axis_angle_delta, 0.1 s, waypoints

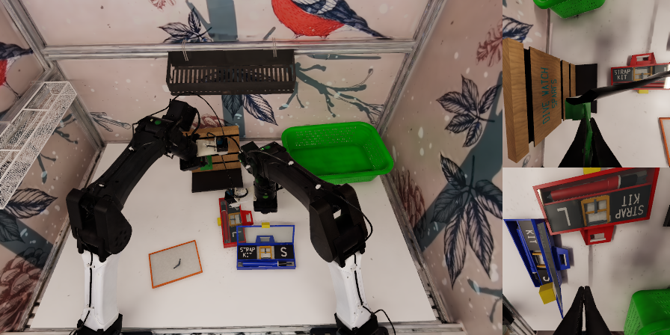R 346 -99 104, -2 -1 -100, 100 -2 -2, 0. L 472 85 195, 33 -34 -88, -94 -10 -32, 6. Camera -116 -58 876, 63 0 -77, -2 -100 -1

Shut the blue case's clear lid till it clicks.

right position: -0.7 0.1 -1.9; rotation: 0.16 0.86 0.48 1.8
left position: 0.4 -0.4 0.7; rotation: -0.56 0.36 -0.74 1.7; gripper: 0.0
